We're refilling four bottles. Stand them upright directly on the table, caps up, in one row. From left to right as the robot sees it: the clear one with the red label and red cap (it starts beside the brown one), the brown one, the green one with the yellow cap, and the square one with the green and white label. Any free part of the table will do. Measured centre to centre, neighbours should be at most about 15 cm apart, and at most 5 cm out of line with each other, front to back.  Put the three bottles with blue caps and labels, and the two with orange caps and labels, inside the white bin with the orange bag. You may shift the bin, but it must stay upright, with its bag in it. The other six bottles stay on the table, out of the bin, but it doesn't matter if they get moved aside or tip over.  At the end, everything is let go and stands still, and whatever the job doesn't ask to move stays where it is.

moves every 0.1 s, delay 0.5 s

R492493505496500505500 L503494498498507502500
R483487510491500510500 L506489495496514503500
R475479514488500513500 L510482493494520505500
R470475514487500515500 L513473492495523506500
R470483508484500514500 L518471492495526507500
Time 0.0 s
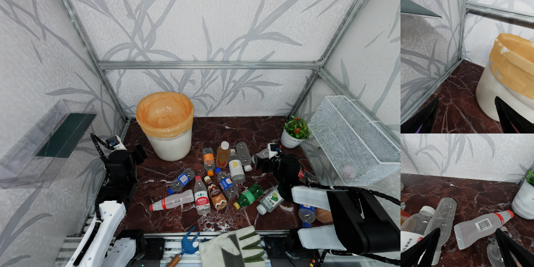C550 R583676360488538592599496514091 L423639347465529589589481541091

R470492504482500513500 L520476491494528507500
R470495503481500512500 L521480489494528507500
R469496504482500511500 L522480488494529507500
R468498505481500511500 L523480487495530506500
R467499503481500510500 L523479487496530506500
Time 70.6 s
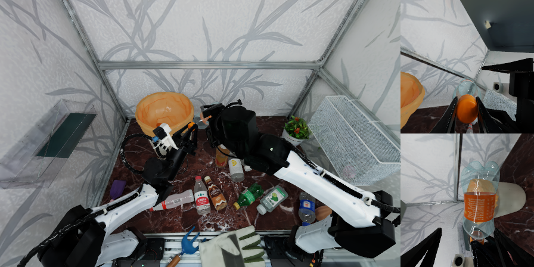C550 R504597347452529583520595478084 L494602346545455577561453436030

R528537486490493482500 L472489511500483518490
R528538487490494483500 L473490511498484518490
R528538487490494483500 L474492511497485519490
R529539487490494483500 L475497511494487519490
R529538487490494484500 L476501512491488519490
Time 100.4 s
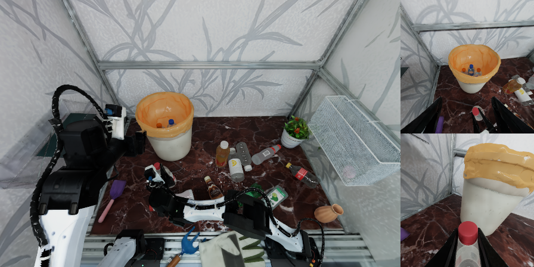C550 R454659335469502595593480530029 L444600336509541591599500490080

R497484498502500509490
R497484499502499509490
R497486499502499508490
R497487499502499507490
R497489499501499506490
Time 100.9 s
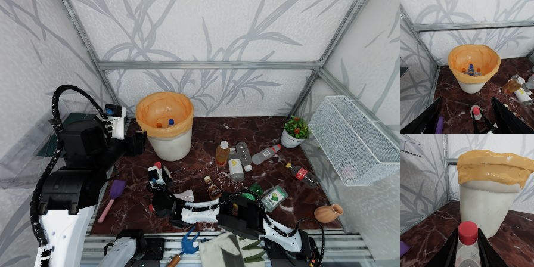C550 R454659335474494596596492526029 L444600336509541591599500490080

R498494499501499503490
R498499499
R498501499
R498502499
R498502499
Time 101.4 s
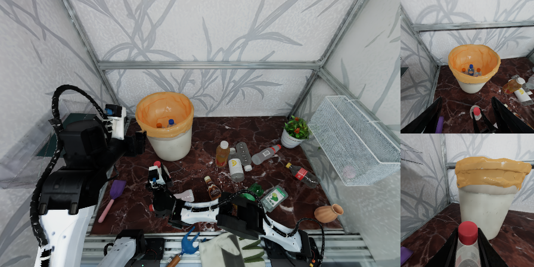C550 R454655335475491597597497524029 L444600336509541591599500490080

hold
hold
hold
hold
R500504501
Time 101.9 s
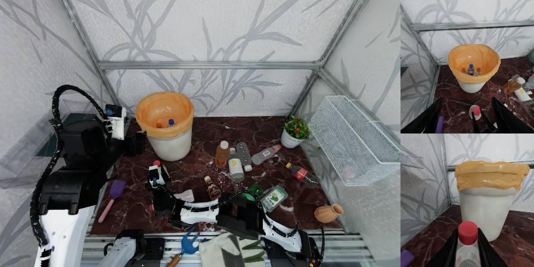C550 R454654335475490596597499525029 L444600336509542590599500490080

R500509501
R500513501
R501514500
R501511500
R502507500
R502504500500500502540
R502502500500500502540
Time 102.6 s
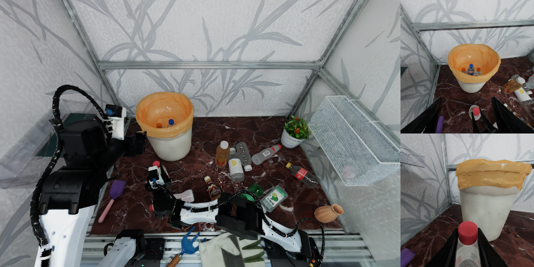C550 R453656335475490596597498525029 L444600336509542590599500490080

R502501500500500501540
R502502500500500501520
R502503500500500500515
R502503501500501500505
R501504501
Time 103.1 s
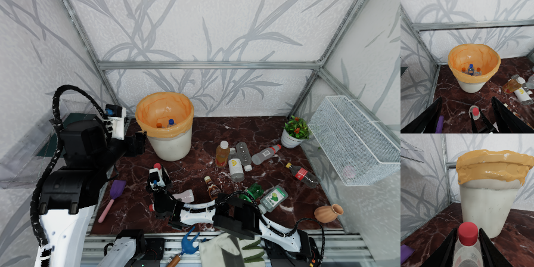C550 R453660335474490596597498526051 L444600336509542590599500490080

R501504500
R501503501
R503500494
R505499487
R509499473
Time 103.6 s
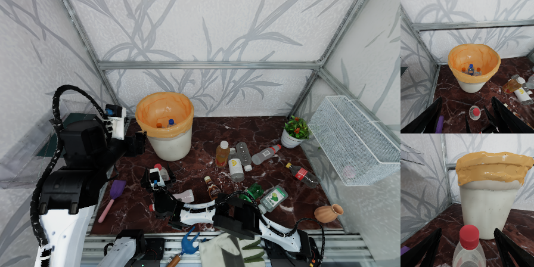C550 R453659335474490596597500526086 L444600336509542590599500490080

R513496462
R513488463
R516479477494499500500
R519471493489498498500
R526470503484497495500
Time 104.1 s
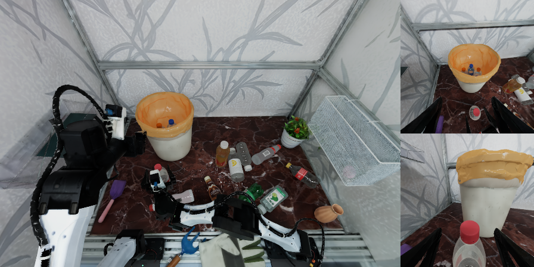C550 R453661333474490596597498526086 L444600336509542590599500490080

R528477508481496494500
R532496507479495490500
R534511506477495487500
R536518503475496486500
R538516502474497486500
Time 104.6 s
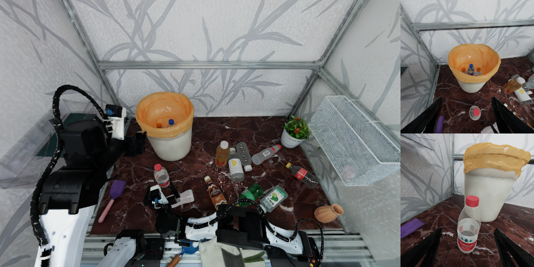C550 R457665320469499595595490530086 L444600336509542590599500490080

R540512501474498488500
R542510500474499488500
R543509499474501488500
R543509497474501488500
R541504497474502489500
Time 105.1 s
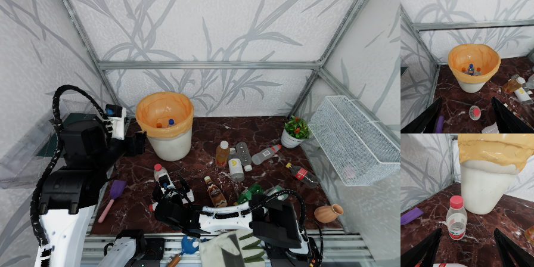C550 R467663322465525590591488539086 L444600336509542590599500490080

R539498497474502491500
R538494496475503492500
R539494495475503491500
R539495493475503491500
R540495492475504490500
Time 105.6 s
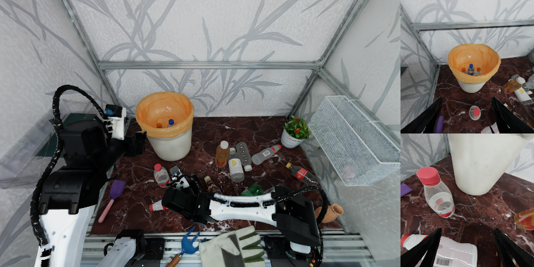C550 R480670322471557577588486544086 L444600336509542590599500490080

R540495491475504490500
R540495491475504490500
R539499490474504489500
R540502489474503488500
R539507488473502487500
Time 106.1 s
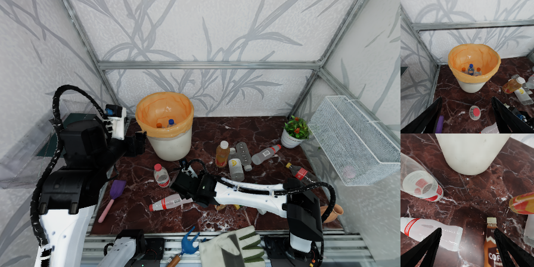C550 R492673322481581556588489546086 L444600336509542590599500490080

R539509486472502486500
R537508485472501486500
R535506484472501487500
R533505483472501488500
R531504483473501489500
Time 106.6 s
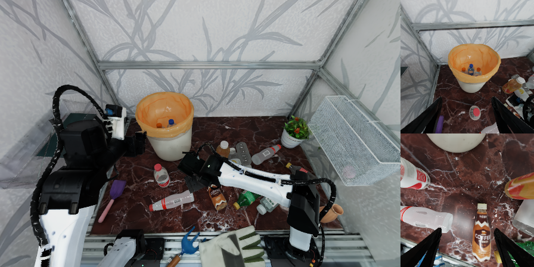C550 R502672322490594531590495544086 L444600336509542590599500490080

R526501483478500491500
R521500483483499493500
R518499484488499494500
R515500486490499495500
R514502488491500495500
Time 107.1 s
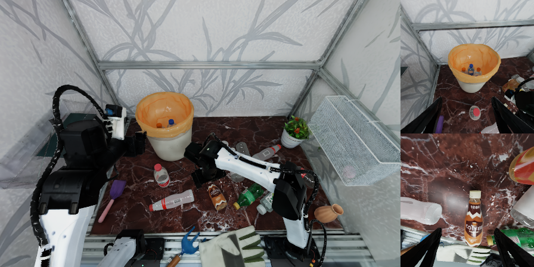C550 R511676322501600502591498542086 L444600336509542590599500490080

R514504489492500495500
R515504489492501495500
R515502490493501495500
R515501491494501495500
R514500492495500495500
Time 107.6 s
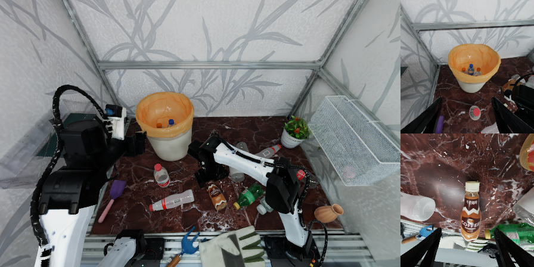C550 R515678320505599488591501542086 L444600336509542590599500490080

R514500492495500494500
R514499492495500494500
R514499492496500495500
R512498493496500495500
R510498494497500497500
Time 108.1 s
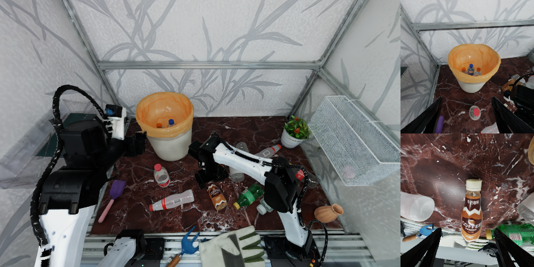C550 R515680319504599484591503542086 L444600336509542590599500490080

R506497496
R503498498
R501497499
R500498500
R499498500
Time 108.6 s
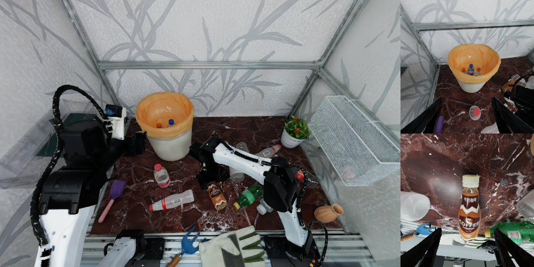C550 R517680317508598481591501542086 L444600336509542590599500490080

R499498500
R499498500
R499498501
R499498501
R499497501
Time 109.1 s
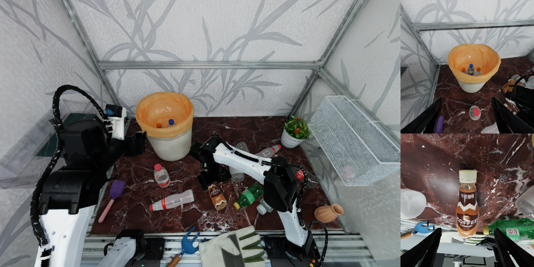C550 R518680316510597480591500542086 L444600336509542590599500490080

R499497501
R499497501
R499512498
R499527495
R498540493502501501500
R494535498503501503500
R489528501505501504500
R487523502505501505500
R489520501504501504500
R491516501503501503500
R491510502503501503500
R492506502502501502500
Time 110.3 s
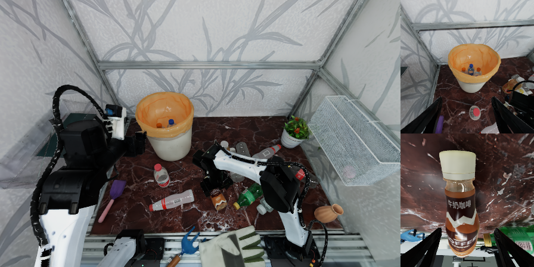C550 R522691313512597477591498542086 L444600336509542590599500490080

R493505500502501501460
R494504500501501501460
R495504499501501500460
R496503499501501500460
R496503499501501500460
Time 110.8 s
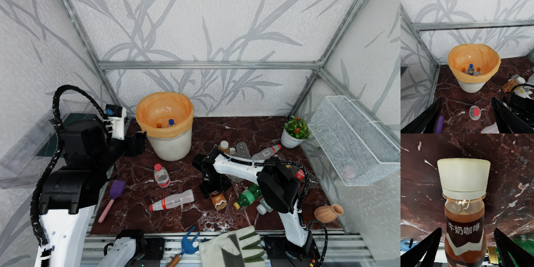C550 R520696313509598480591500542086 L444600336509542590599500490080

R497503500501501500460
R498503501
R498490502
R498477502
R492471507503496507490
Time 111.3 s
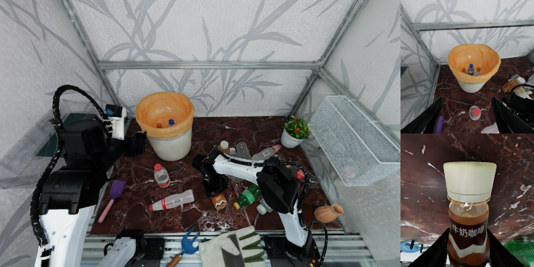C550 R520697313508598481591500541054 L444600336509542590599500490080

R489467512505492512490
R486468515507489517490
R482469519509487520490
R479473521511487522490
R479478522511487522490
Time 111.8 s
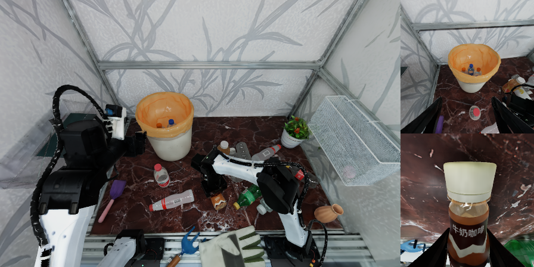C550 R518695313507598482591501541054 L444600336509542590599500490080

R477480523512487522490
R475479525514486523490
R474477525515486523490
R473476525516486523490
R471475526517486524490
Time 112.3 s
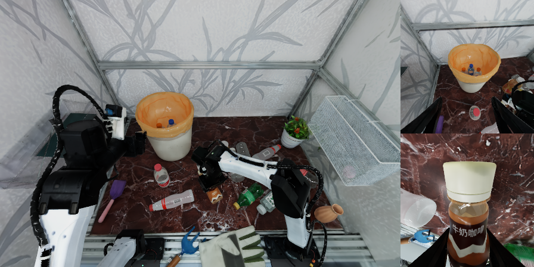C550 R512687318489599491585514551054 L444600336509542590599500490080

R471475526518486524490
R471474525519486524490
R470472525520486524490
R469470525520486524490
R469468524521486525490
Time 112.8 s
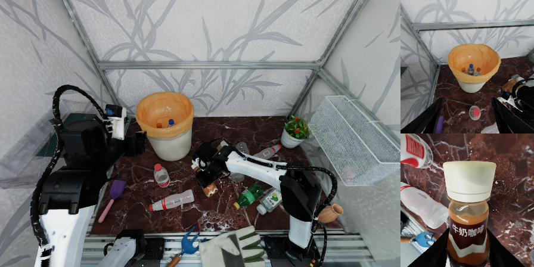C550 R504683325468595501572524565054 L444600336509542590599500490080

R470468523521486525490
R471469521520486526490
R470468518520486527490
R470469515519486528490
R470473510519486528490
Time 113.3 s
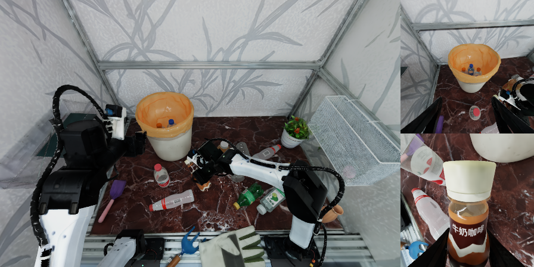C550 R496681331446584510556527578053 L444600336509542590599500490080

R471476507518486528490
R473481506519486527490
R476486504519487526490
R480488501519487526490
R482486498520487526490
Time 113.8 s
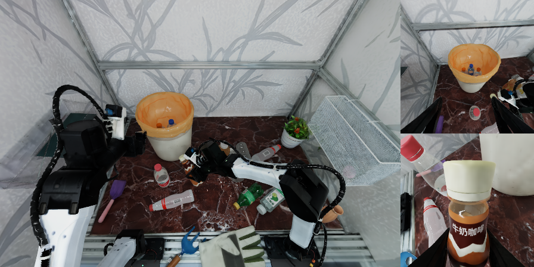C550 R487678335426566513538525589053 L444600336509542590599500490080

R484486495520487527490
R486485494520488525490
R490486496517491522490
R492486497514493518490
R494487498512494515490
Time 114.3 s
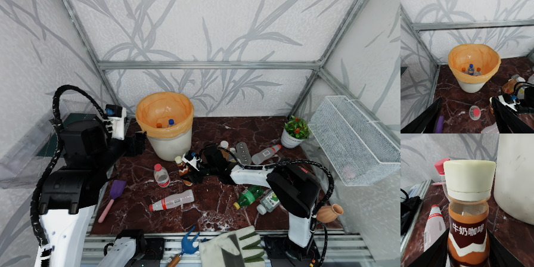C550 R479677333410542510519519596053 L444600336509542590599500490080

R495492497510495512490
R496497496508496510490
R497501496507497508490
R498502496506497507490
R499500498505498506490
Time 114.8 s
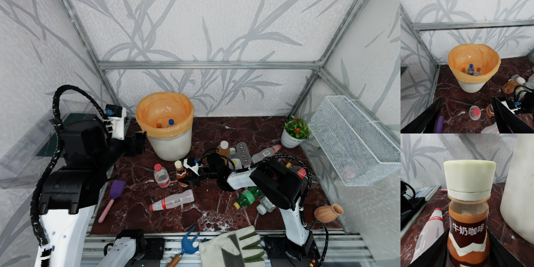C550 R475678332402520504506507600053 L444600336509542590599500490080

R500498500504498505490
R500497500503499504490
R500498501503499503490
R500500501502499502490
hold
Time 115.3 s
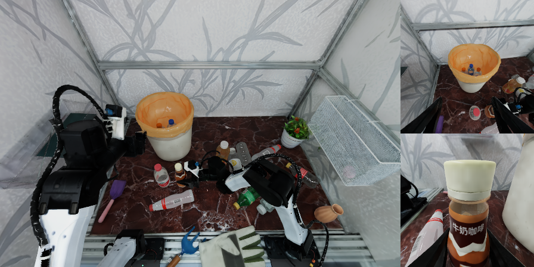C550 R474678330401512502502501600053 L444600336509542590599500490080

hold
R500498502
R500498503
R500498503
R500499502
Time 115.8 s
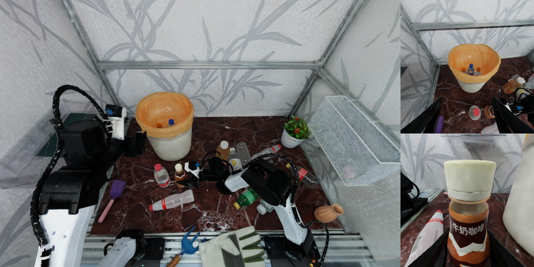C550 R473678330400509500500499600053 L444600336509542590599500490080

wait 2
R499506501
R499512501
R500514501
R500512500
R500504500501500501534
R500498501502500502534
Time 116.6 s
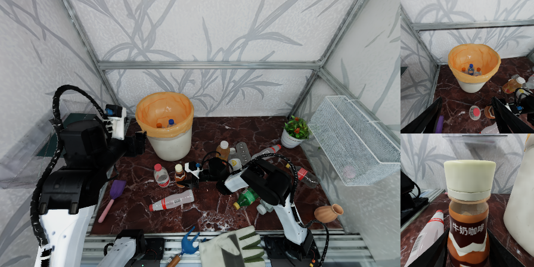C550 R473678329400509500500498600053 L444600336509542590599500490080

R500497501501501502528
hold
hold
R501502501
R507501501
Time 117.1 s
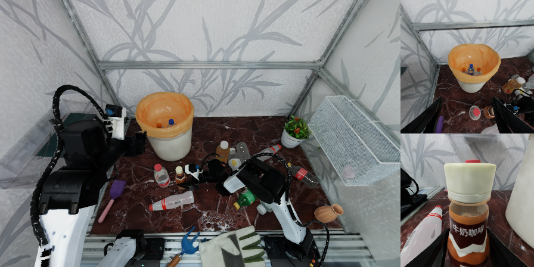C550 R473683329400509500500499600072 L444600336509542590599500490080

R514499501
R528496500
R539491499
R539482498
R532472495506498496500
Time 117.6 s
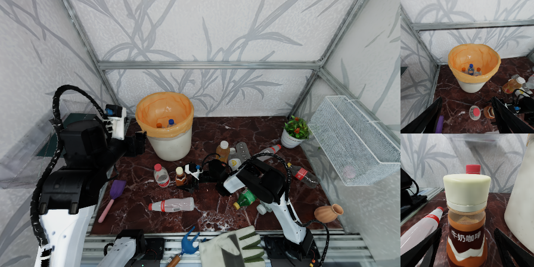C550 R473681330400507500500497600086 L444600336509542590599500490080

R526471491510497489500
R527478486511497482500
R531491483509497477500
R536508480506498473500
R541519480504499470500
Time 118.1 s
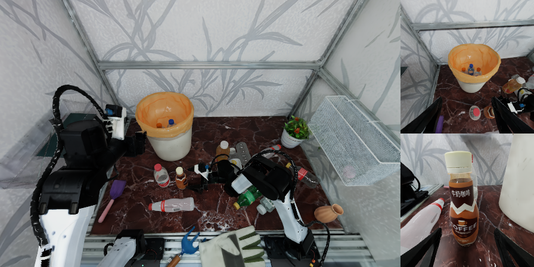C550 R485685331401512503503502600086 L444600336509542590599500490080

R543521478504499469500
R544519477504498469500
R546517476504498470500
R546516476504497470500
R546512477504496470500
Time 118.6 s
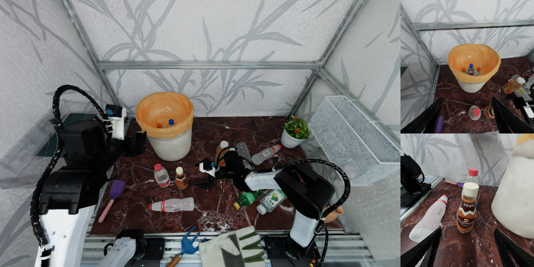C550 R495673329404528504500486599086 L444600336509542590599500490080

R546508478505495470500
R546504479505495471500
R547503477505494471500
R547503476504493471500
R547503477504493471500
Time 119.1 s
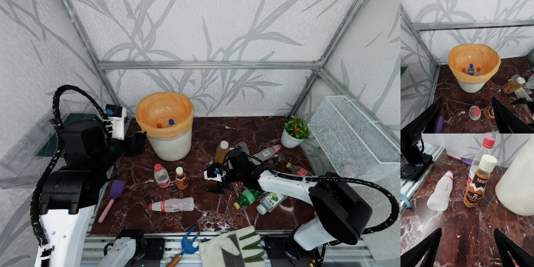C550 R509677323418557507494479598086 L444600336509542590599500490080

R546501476503492471500
R546500475503492471500
R546498476502491471500
R546498477502491471500
R546497478502491471500
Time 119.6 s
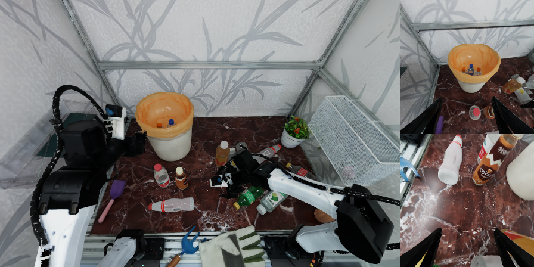C550 R523677319439579509483475595086 L444600336509542590599500490080

R545497477501491471500
R544496478501490471500
R542495480501490472500
R534495484500492478500
R532497485499492478500
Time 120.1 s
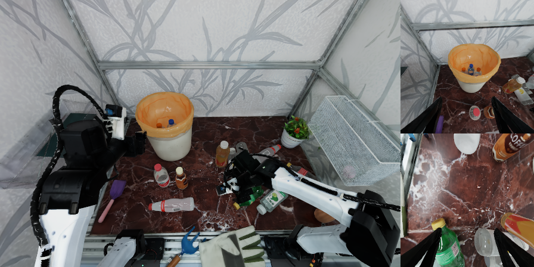C550 R536678315466594510467478592086 L444600336509542590599500490080

R529499486499492477500
R526499486498492480500
R523502488498494484500
R521502490498496487500
R518505490497496489500
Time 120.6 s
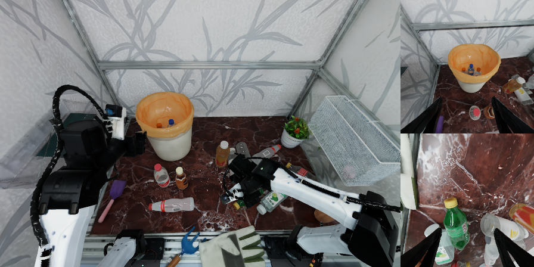C550 R546677311492599513454485588086 L444600336509542590599500490080

R518507489496496489500
R518508488496496490500
R517507487496496491500
R516505487496497492500
R513503488496497493500
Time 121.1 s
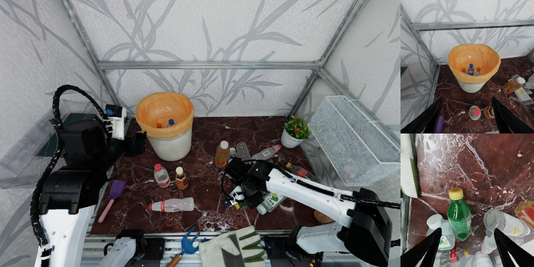C550 R550678311506599515448490585086 L444600336509542590599500490080

R513502489496497494500
R512502488496497494500
R512502488496497494500
R512501489496498495500
R510500491497499496500
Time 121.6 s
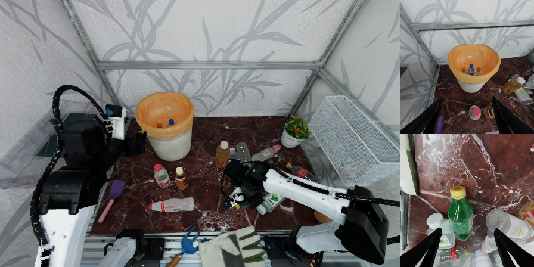C550 R552679311510598515446493584086 L444600336509542590599500490080

R507499494498499497500
R504499497
R502498499
R500499500
hold
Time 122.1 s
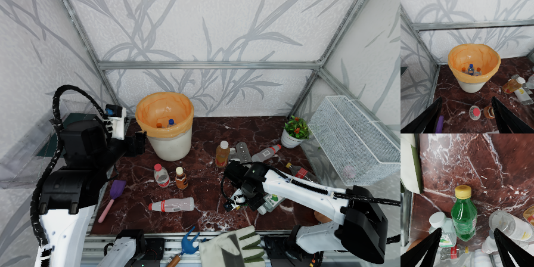C550 R553680309513598513444497583086 L444600336509542590599500490080

hold
hold
hold
hold
hold
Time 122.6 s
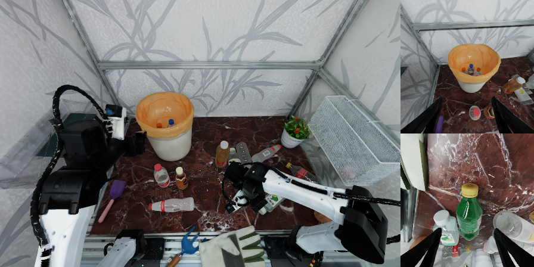C550 R555680308516598511444500583086 L444600336509542590599500490080

hold
R501514504
R503529507
R504541511
R501536513
R497531515502500503500
R495526515502500504500
R496522513502500503500
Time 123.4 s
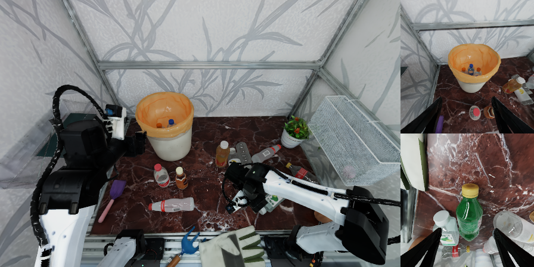C550 R556682308516598511443500582086 L444600336509542590599500490080

R497519510
R497512508
R497508507
R498506505500501500460
R499506504499501500460
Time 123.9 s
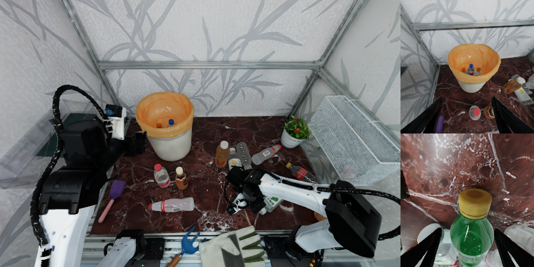C550 R558694309516598511444500583086 L444600336509542590599500490080

R500505503499501500460
R500505503499501500460
R500505503499501500460
R499504502499500500460
R499491501
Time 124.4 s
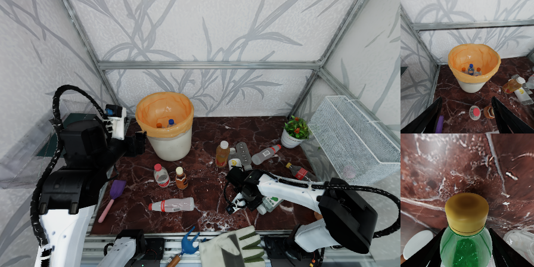C550 R557696311514598513443498582063 L444600336509542590599500490080

R499478500
R489471498500503505490
R480467494501506511490
R473468490501509517490
R468470487500510520490
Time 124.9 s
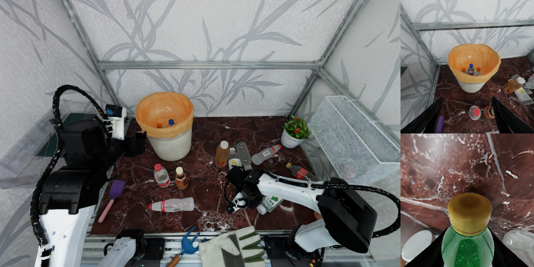C550 R557696311514598513443498582058 L444600336509542590599500490080

R464474487498511522490
R460476489496511524490
R456478492495511525490
R452477496496511526490
R449476500497509526490
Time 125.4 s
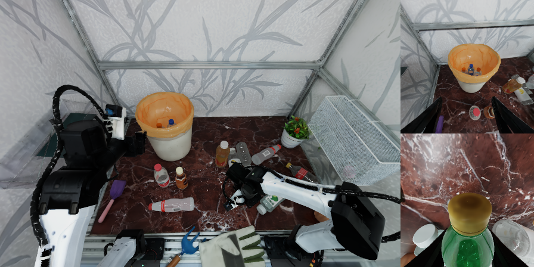C550 R553689311506599514447492584058 L444600336509542590599500490080

R447476504497508526490
R447475508498507526490
R447476511498507525490
R449478515499506525490
R450479518499506524490
